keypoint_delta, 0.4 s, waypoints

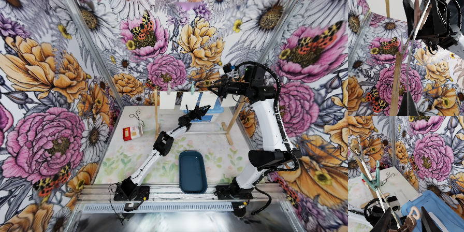R 202 333 497, -80 26 54, 54 -8 84, 40. L 225 487 496, 70 -71 -4, -17 -12 -98, 1. Camera 795, 0 76 65, 100 0 0

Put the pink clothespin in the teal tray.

R500500500502499503498500496 L500502500502501509500500500
